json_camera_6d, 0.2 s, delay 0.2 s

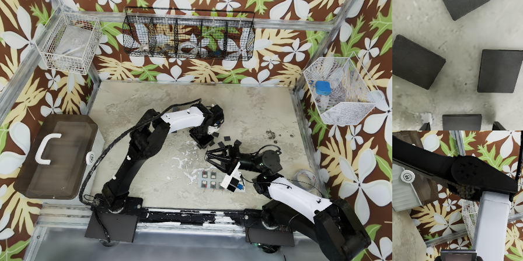R 44 86 715, -98 -17 -10, 19 -71 -68, 22. L 22 63 1028, -2 52 85, 65 65 -39, 46. Camera 926, 2 -52 -85
{"right": {"position": [0.044, 0.086, 0.715], "rotation": [-0.041, 0.685, -0.727, 0.195, -0.708, -0.678], "gripper": 0.022}, "left": {"position": [0.022, 0.063, 1.028], "rotation": [0.762, -0.544, 0.352, 0.648, 0.655, -0.389], "gripper": 0.046}}

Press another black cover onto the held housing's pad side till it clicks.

{"right": {"position": [0.044, 0.086, 0.715], "rotation": [-0.039, 0.686, -0.727, 0.194, -0.708, -0.679], "gripper": 0.009}, "left": {"position": [0.019, 0.069, 1.034], "rotation": [0.761, -0.538, 0.362, 0.648, 0.655, -0.390], "gripper": 0.046}}
